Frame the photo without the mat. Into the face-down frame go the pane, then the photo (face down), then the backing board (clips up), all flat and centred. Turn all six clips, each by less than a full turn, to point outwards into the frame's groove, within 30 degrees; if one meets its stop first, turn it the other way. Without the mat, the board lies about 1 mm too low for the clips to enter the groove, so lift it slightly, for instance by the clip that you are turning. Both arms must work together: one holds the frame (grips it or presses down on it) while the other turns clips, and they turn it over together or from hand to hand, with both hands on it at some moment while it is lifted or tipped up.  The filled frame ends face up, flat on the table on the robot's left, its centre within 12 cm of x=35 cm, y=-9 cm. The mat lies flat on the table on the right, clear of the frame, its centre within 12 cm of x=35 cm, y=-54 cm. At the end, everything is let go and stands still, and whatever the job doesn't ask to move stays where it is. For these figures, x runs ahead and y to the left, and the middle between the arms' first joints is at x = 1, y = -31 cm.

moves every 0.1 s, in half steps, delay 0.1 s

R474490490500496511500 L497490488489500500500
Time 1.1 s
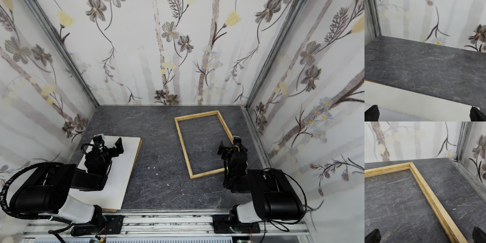C550 R571676357517522596598498483093 L405675360492519598599487510094

R445482480502492521500 L494478473478498499500
R429472472503490528500 L491468465472498498500
R427480467499492530500 L490474463464498497492
R433494463494496532500 L489498462453498496492
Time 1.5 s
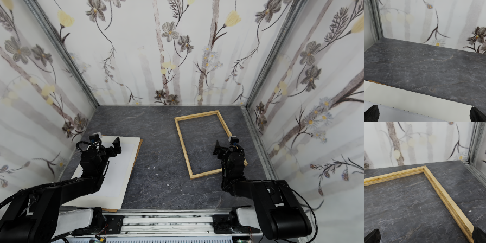C550 R561671355508519598599507490093 L404667357492522597599488511093

R434502461490496533500 L490514458447500496495
R437506460488498532500 L493514453445500495495
R437506460489500530500 L492508450448500494495
R438506463487500529500 L493500448450500495500
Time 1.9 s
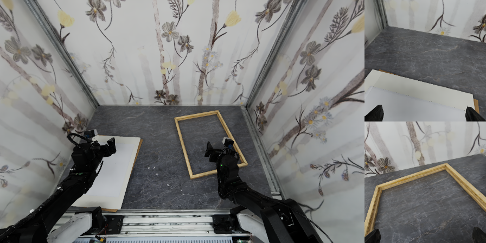C550 R547667350497521598598522498093 L402663352491540591598489514084

R439504464489502528500 L494494445451500496495
R440494467491504529500 L495490443453500496495
R439486470494504528500 L495486443455500497500
R437478474496504529500 L493484442455500497495
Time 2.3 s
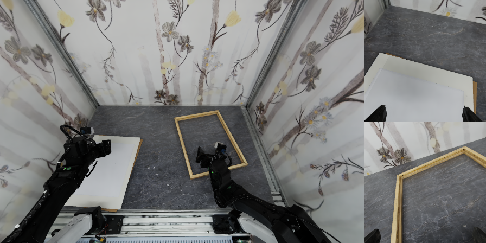C550 R534669342488526596594534503093 L401660346491558581598490518078

R436476476495504531500 L494480440457500498495
R436476476495504531500 L494480440457500498500
R435480475493504530500 L494484440455502497495
R433486474494506528500 L493484438455502497495
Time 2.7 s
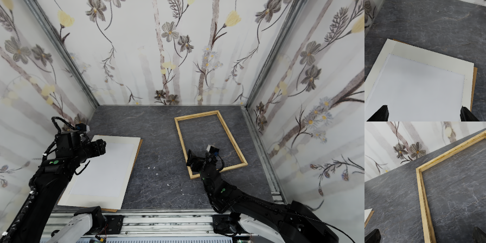C550 R521666337480527594588546506093 L399654340491571570598493520073

R433486474492506527500 L495482438455502497500
R432486476492506527500 L496480437455502497495
R434484477493504530500 L496478435455502497495
R432486476494504528500 L496480435455500497500
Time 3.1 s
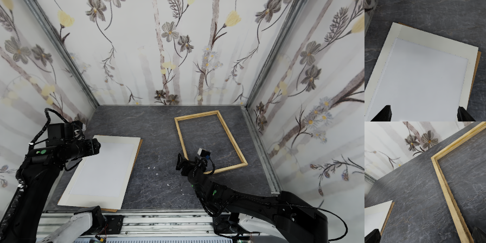C550 R507666331473528592582557507093 L397650334491582556597495522067

R430490475492502527500 L495478432455500497500
R426486475491502529500 L496478430455500497500
R426486475491502529500 L494476430455500497500
R424490474489502530500 L498488440466502498500
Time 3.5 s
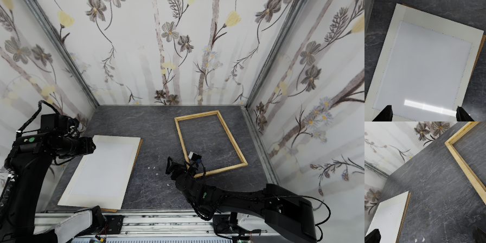C550 R494666326465529589574567507093 L396645329492591541597498523065

R424494474488502527500 L500498452475502497500
R426494475488500527500 L502504461483502499500
R423498476487500529500 L501500474487500501500
R423502476485498528500 L500498480491500500500
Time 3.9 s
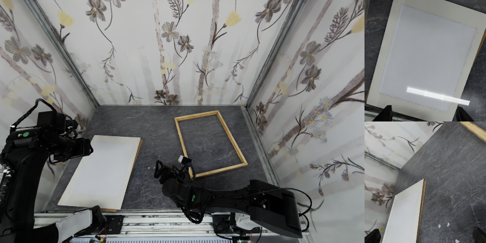C550 R481666321458530586564576505093 L396644324494595532597499523065

R418502476485498528500 L500496485493500501500
R415498475483496532500 L499498487
R410500475482492536500 L500498491
R418502476483492534500 L498498495
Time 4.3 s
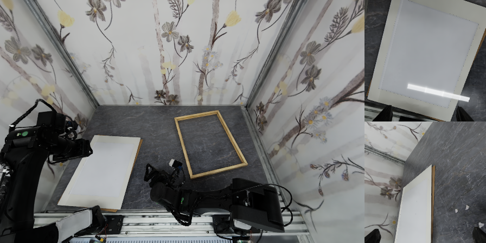C550 R469668317452532582555583500093 L396644322494595529597499523065

R415508479477490536500
R409510479474488539500
R426504484479490532500
R431510487476488533500
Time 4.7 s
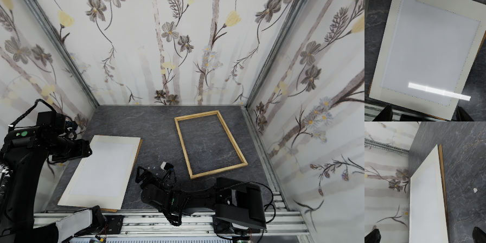C550 R457671314444533576543590492093 L396644322493596528597500523065

R433516492473486536500
R438524501474486534500
R446530508475488531500
R460526515485492524500
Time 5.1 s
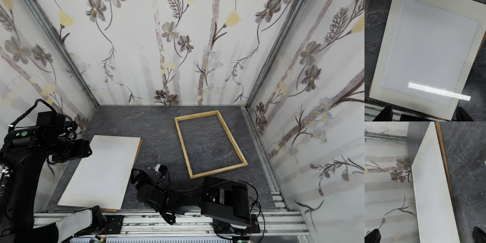C550 R449677312436535568532593483093 L396644322493596528597500523065

R464518512492494518500
R469510510497496516500
R474498508499498513500
R478494510501500512500
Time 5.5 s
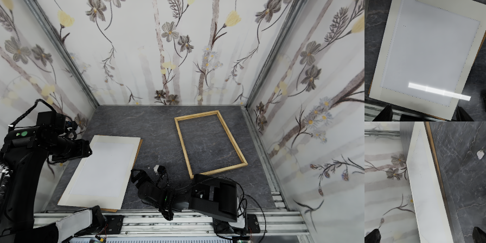C550 R446684314432536564528593478093 L396644322493596528597500523065

R482494511502500510500
R482500511501500507500
R485506513
R483506512
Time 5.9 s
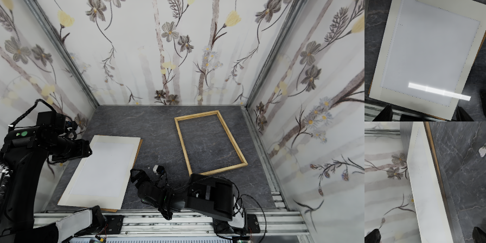C550 R444685314432535564527594478093 L396644322493596528597500523065

R483504512501500507500
R486500511501500507500
R489494510502500505500
R490490508502502505500
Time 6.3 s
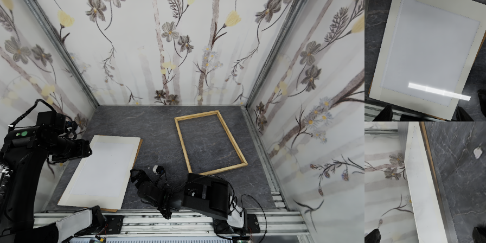C550 R443688315431535564527594477093 L396644322493596528597500523065

R489488506502502505500
R489488506502502505500
R490490507
R493494506
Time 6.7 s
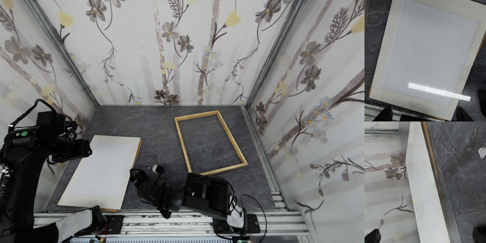C550 R443687316431534564526594477093 L396643322493596529597500523065

R498498504
hold
hold
hold
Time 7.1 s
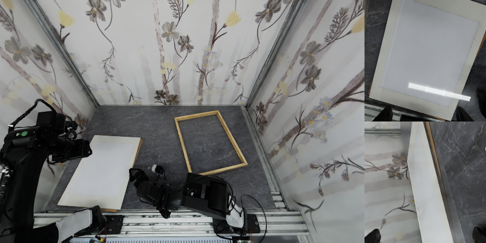C550 R442686316431533564525594478093 L396643322493596529597500523065

hold
hold
R500498500
R500496500
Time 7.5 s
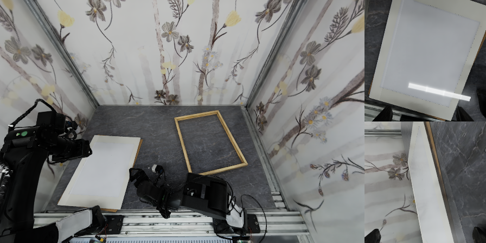C550 R442686316431533564524594478093 L396643322493596529597500523065

R498502499
R498506499
R498508499
R499512497
R499514497
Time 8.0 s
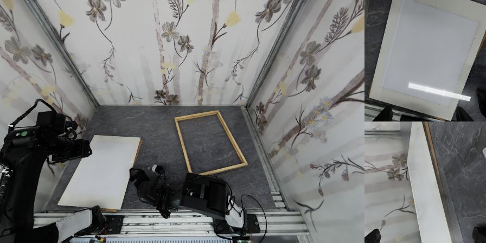C550 R442687316431533565525594478093 L396643322493596529597500523065

R499510497
R499512497
R499520497
R500520496
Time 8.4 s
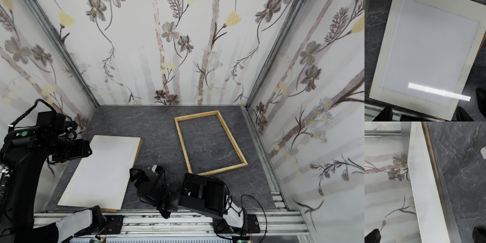C550 R442688316431532565523595478093 L396643322493596529597500523065

R502520496
R500500500500500500500
hold
hold
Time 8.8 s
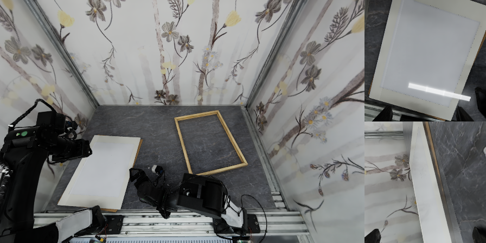C550 R441688317431530566521595479093 L396643322493596529597500523065

hold
L488518521498498499487
L477536542496498498487
L466552561493496497493
L473546549493498497500
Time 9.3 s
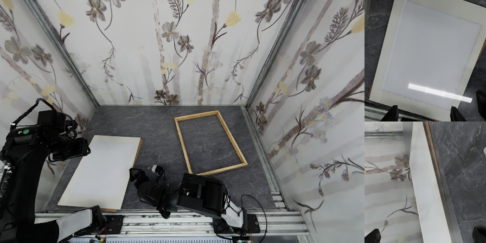C550 R441688317431530566521595479093 L394645325493596528597500524053

L475548550495498498491
L473546551496498498491
L467556560495498498494
L475548546495498498500
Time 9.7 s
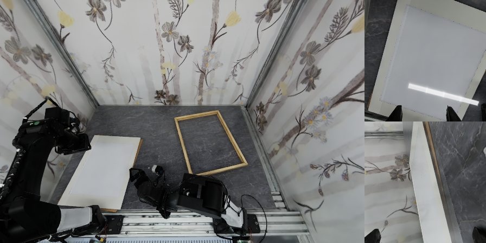C550 R441688317431530566521595479093 L389652333493597524596500527045

L474544548495498498491
L472542553496498498491
L465550563495496498495
L473536551
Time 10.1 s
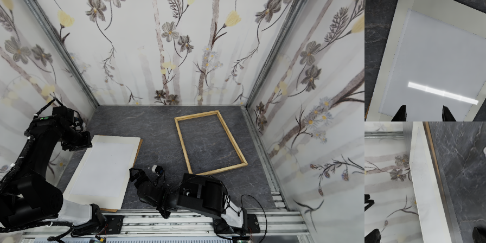C550 R441688317431530566521595479093 L385661341494598519596500528036

L472532553498498499491
L468530556500496500491
L461542566498496499494
L472538547
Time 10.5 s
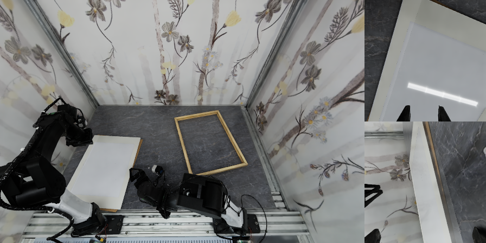C550 R441688317431530566521595479093 L381667349494598517595500530027

L472538547495496498491
L471536550495496498491
L462544564495494498495
L473540540493496497500
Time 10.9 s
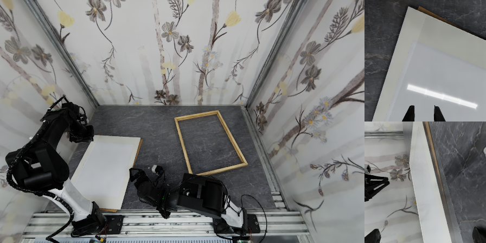C550 R441688317431530566521595479093 L376674358495599515595500531019

L475544537493496497492
L472540542493494497491
L466546557493494497495
L475542537491494496500
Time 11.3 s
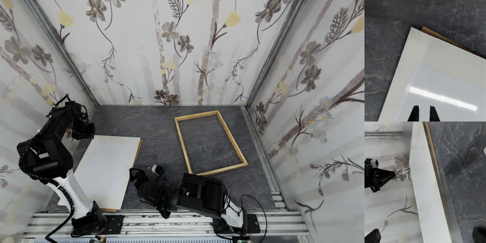C550 R441688317431530566521595479093 L371680367495599514595500532010

L478550530489494495500
L476550529487492494500
L475548537489492495500
L479560521489492495491
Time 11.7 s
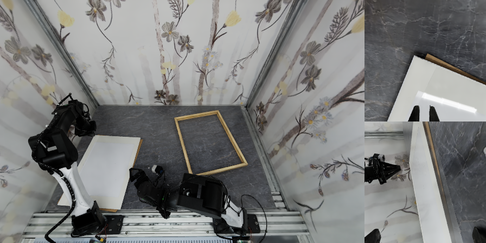C550 R441688317431530566521595479093 L367687376495599512594500534010

L489564504487492494491
L496562494489494495500
L497560497493494497500
L498544495495496498500
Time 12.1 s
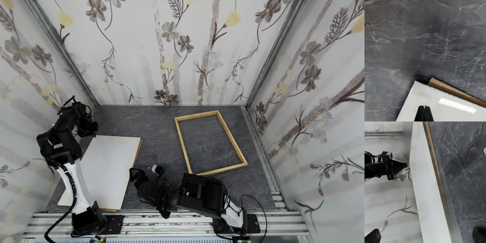C550 R441688317431530566521595479093 L365695379497600509594500535000

L500534491495496498500
L501530487493496497500
L501528483493496497500
L502528481491496496500
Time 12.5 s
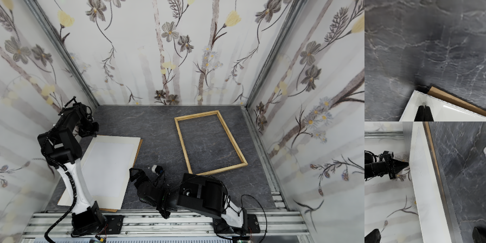C550 R441688317431530566521595479093 L364697380496599510594500535000

L503528479491496496500
R493504506499500497500 L502520486493496497500
R484508510498498495500 L503514488495496498500
R479508517 L502512490495498498500
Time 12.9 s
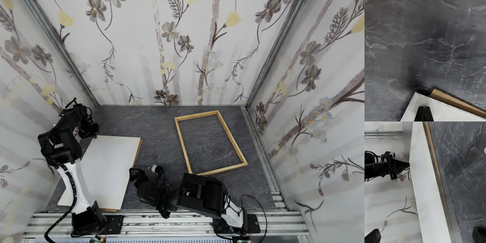C550 R441688317431531565522595478093 L364698379497600509593500536000

R477508522 L502512490
R475508522 L501512492
R474508519 L501510492
R476508515 L501510492
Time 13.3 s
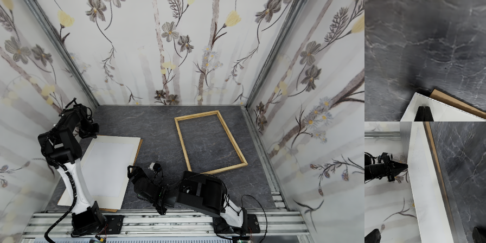C550 R438688320432533565524594477093 L364699379497600509593500536000

R478506514 L501508492
R480506515 L503506493
R480506515 L503506493
R483506514 L501506492
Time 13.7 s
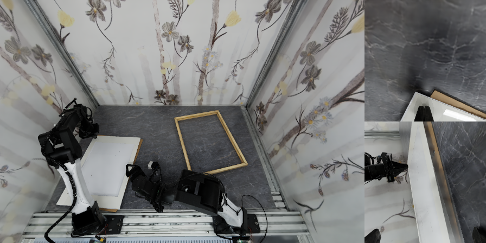C550 R436688322432534565524594476093 L364699379497600509593500536000

R486506511 L501506492
R490506507 L503506493
R491506505 L503506493
R491506505 L501506492
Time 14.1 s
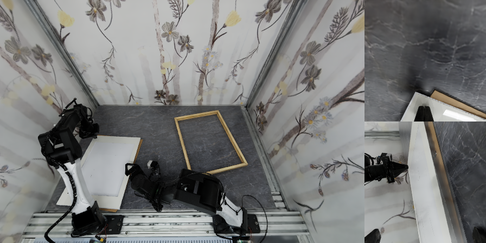C550 R435688323432534565524594476093 L364699379497600509593500536000

R491506505 L501506492
R492506503 L501506492
R497506501 L503506493
R500506500 L503506493
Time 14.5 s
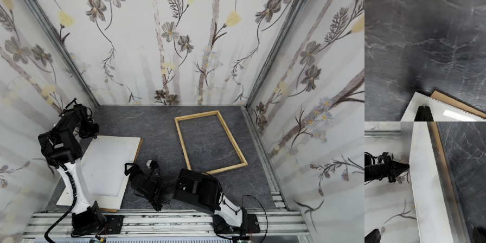C550 R434688323431533565523595478093 L364699379497600509593500536000

R500506500 L501506492
R500508500 L503506493
R502506501 L503506493
R503506499 L501506492
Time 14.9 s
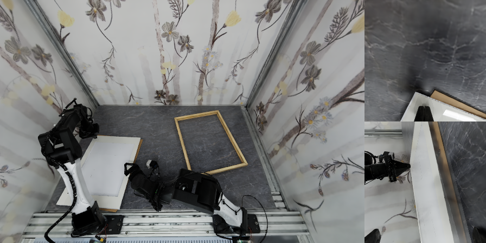C550 R434688323431532565523595478093 L364699379497600509593500536000

R503508499 L501506492
R503508499 L503506493
R503506499 L503506493
R503506499 L501504492
R503508499 L501506492
R503506499 L503506493
R503506499 L503504493
R503506499 L503506493
R503506499 L501506492
R503506499 L501506492
R503506499 L503506493
R503506499 L501506492
R503506499 L501506492
R502498496502500496488 L503506493
R500492496506500496488 L501506492
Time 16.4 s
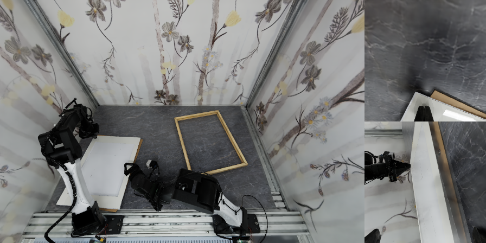C550 R434688323431532565523595478090 L364699379497600509593500536000

R498480495510500498481 L501506492
R494466493513500499487 L501506492
R495456496514500502481 L503506493
R492444494517500506488 L503506493
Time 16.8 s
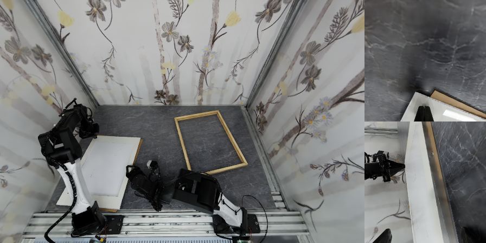C550 R434690323432535564529593479066 L364699379497600509593500536000

R489434495518500508481 L503506493
R488424497519500511487 L501504492
R488418497518502513481 L501504492
R487410499519502515488 L503504493
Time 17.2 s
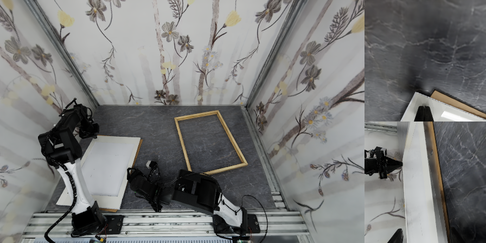C550 R434691322433536565534593484042 L364699379497600509593500536000

R487404499520502518481 L501504492
R485396500522502519487 L503504493
R487388501521502521482 L503504493
R484382502522502523488 L503504493
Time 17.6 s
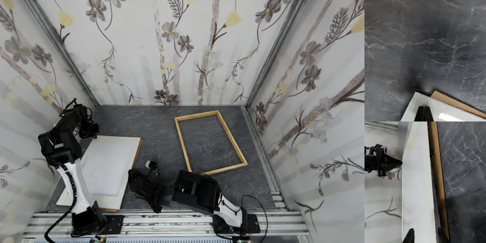C550 R435691321433536565538592489018 L364699379497600509593500536000

R484380502520502524494 L503504493
R484382502516502527500 L501504492
R486388502514502528492 L503504493
R488396501512502527492 L503504493
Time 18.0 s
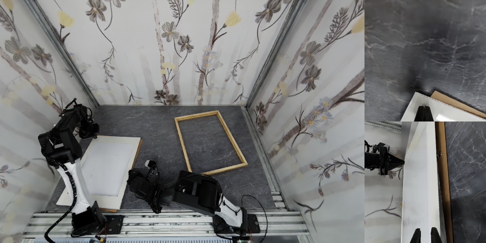C550 R434689321433535566540591492008 L364699379497600509593500536000

R489404500511502525494 L501506492
R496436498510502511500 L501508492
R499458497507502503500 L499488493
R501460498507502503500 L494470493
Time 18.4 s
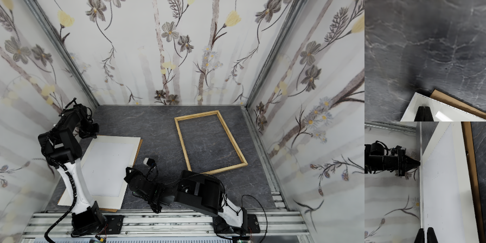C550 R433681322430526567530595494002 L364699379497600509593500537000

R501460498507502503500 L494468493
R506448505507502503500 L493450497
R514436513505502502500 L489430504
R515436516505502502500 L491432511507502503500
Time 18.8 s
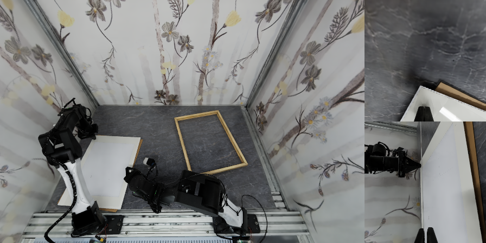C550 R433679322430525567530595495001 L364698377499600503593499538000

R516442514505502502500 L491440516511504505500
R512446517504502506500 L496454514511504505500
R512448517503502508500 L496458518513504506500
R512446517503502508500 L496458523513504506500
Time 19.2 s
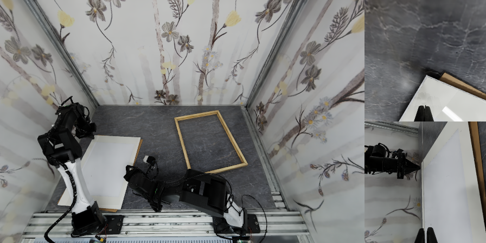C550 R434676323431527567532595496001 L363695376500600501592500539000

R513448515503502508500 L496456524515504507500
R510450511504502511500 L496458523515504507500
R508454510504502511500 L496464518513504506500
R505456509504502511500 L495468515511504505500
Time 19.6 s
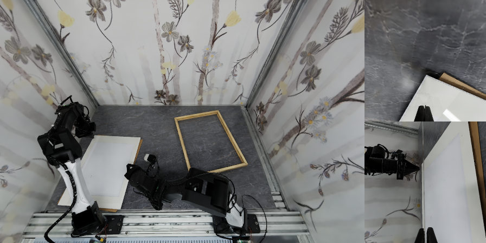C550 R435675324431527567533594496001 L363694376500600502592500538000

R506456507504502511500 L496470514509502504500
R506456507503502512500 L497474512507500503500
R505456509503502512500 L497484507505500502500
R503458508504502511500 L499494502
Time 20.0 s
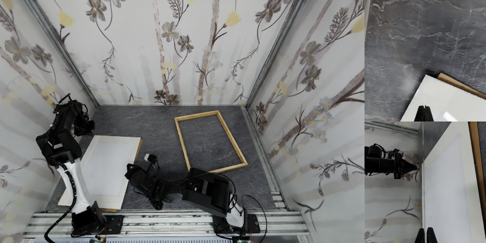C550 R435674324431527567533594496001 L362691378498600506593500537000

R498462505504502511500 L500502500
R496468500502500510500 L501506498
R494470499501500512500 L500508496
R494472499501500512500 L500508496
